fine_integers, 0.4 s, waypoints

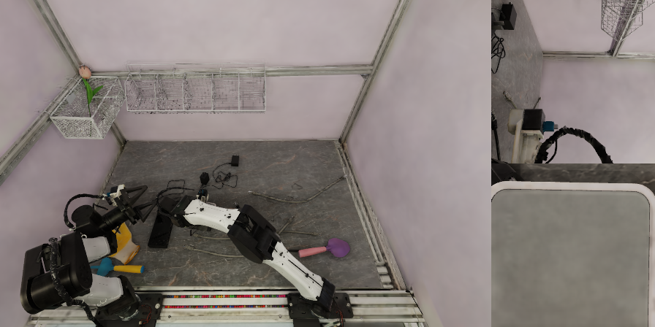R 296 105 16, 41 -11 -91, -22 -98 2, 69. L 304 272 183, 68 -74 0, 1 1 100, 92. Camera -121 -73 878, 64 0 -77, 0 -100 -1
29631,10545,1583,29859,-3284,6617,6912,30436,27179,18258,14906,5901,5712,9220

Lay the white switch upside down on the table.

29388,9147,8290,31981,-5589,6103,2785,30503,26947,18330,14954,6002,5706,9220
